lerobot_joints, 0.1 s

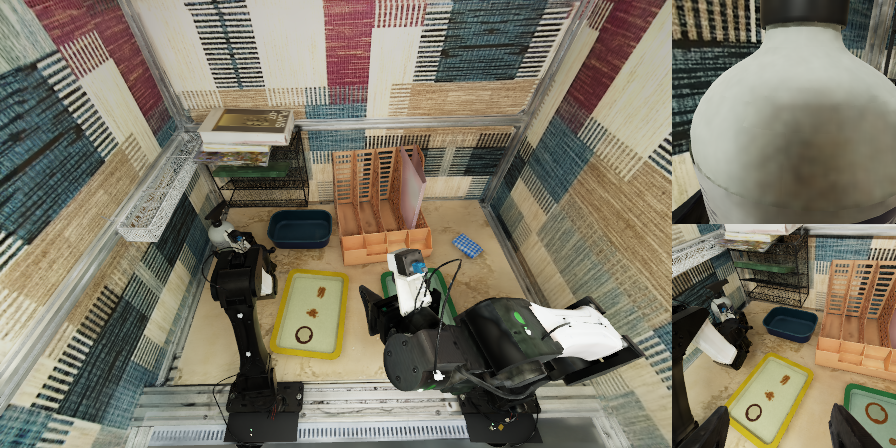R joints 103 92 120 -81 67 57, 92 26 435, 84 43 -33, 42 -90 -10, 65. L joints 6 117 40 84 -51 4, 417 484 142, 53 84 6, 84 -54 1, 91. Camera -160 91 882, 66 3 -75, 1 -100 -3
{"right_j1.pos": 103.1, "right_j2.pos": 92.4, "right_j3.pos": 120.3, "right_j4.pos": -81.3, "right_j5.pos": 67.1, "right_j6.pos": 57.0, "right_grip.pos": 70, "left_j1.pos": 6.1, "left_j2.pos": 117.2, "left_j3.pos": 40.4, "left_j4.pos": 83.6, "left_j5.pos": -51.0, "left_j6.pos": 3.8, "left_grip.pos": 99}

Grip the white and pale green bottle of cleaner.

{"right_j1.pos": 103.1, "right_j2.pos": 92.4, "right_j3.pos": 120.3, "right_j4.pos": -81.3, "right_j5.pos": 67.1, "right_j6.pos": 57.0, "right_grip.pos": 71, "left_j1.pos": 6.1, "left_j2.pos": 117.7, "left_j3.pos": 40.3, "left_j4.pos": 82.6, "left_j5.pos": -49.6, "left_j6.pos": 3.7, "left_grip.pos": 95}
